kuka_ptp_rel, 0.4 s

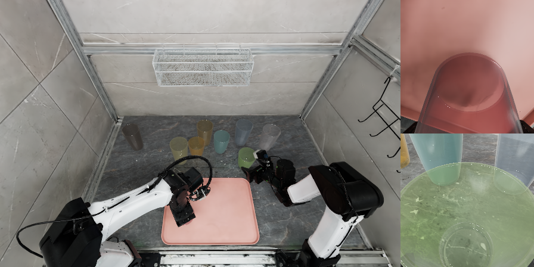R joints 9 108 25 58 -23 -11, 389 -181 47, 76 50 -40, 55 -83 0, 92. L joints -45 84 52 -57 -1 17, 168 137 76, 1 -1 -100, -88 -47 -1, 75. Camera -46 64 800, 64 0 -77, 0 -100 0

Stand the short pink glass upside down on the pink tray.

R: PTP_REL {A1 1.58, A2 4.20, A3 4.64, A4 -0.28, A5 1.35, A6 0.59}
L: PTP_REL {A1 -0.02, A2 0.10, A3 0.12, A4 -0.09, A5 -0.03, A6 -0.06}
L: GRIP(91.9)
